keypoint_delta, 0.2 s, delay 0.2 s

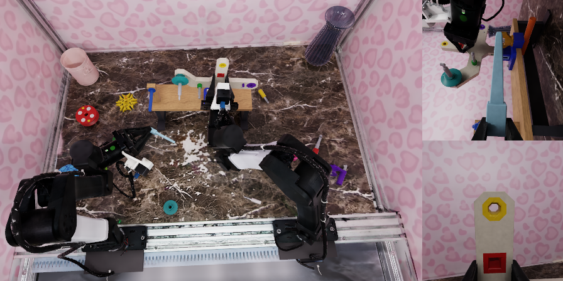R 26 617 416, 5 -30 95, 100 8 -3, 32. L -193 716 293, 83 0 56, 0 100 -1, 17. Camera 879, 0 94 34, 100 0 0

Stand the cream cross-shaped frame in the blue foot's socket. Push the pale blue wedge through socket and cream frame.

R495508504498516502489509503 L500500500500483500500516500
